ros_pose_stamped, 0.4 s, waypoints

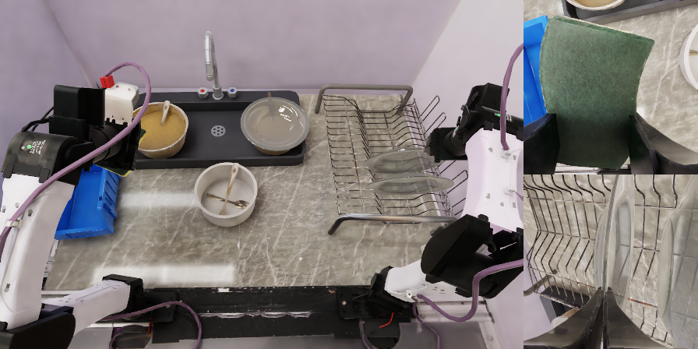R 326 -443 232, 38 -32 -87, -90 8 -43, 4. L 268 291 314, 70 5 -71, -15 -97 -21, 53. Camera -121 9 860, 51 -3 -86, -2 -100 2
right_pose: {position: {x: 0.3263, y: -0.4432, z: 0.2320}, orientation: {x: -0.629, y: 0.733, z: -0.254, w: 0.044}}
right_gripper: {position: 0.0041}
left_pose: {position: {x: 0.2679, y: 0.2911, z: 0.3140}, orientation: {x: -0.919, y: 0.110, z: -0.371, w: 0.072}}
left_gripper: {position: 0.0526}

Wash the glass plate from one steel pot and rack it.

right_pose: {position: {x: 0.3274, y: -0.4420, z: 0.2311}, orientation: {x: -0.631, y: 0.731, z: -0.255, w: 0.048}}
right_gripper: {position: 0.0322}
left_pose: {position: {x: 0.2614, y: 0.2849, z: 0.3063}, orientation: {x: -0.919, y: 0.119, z: -0.371, w: 0.064}}
left_gripper: {position: 0.0301}
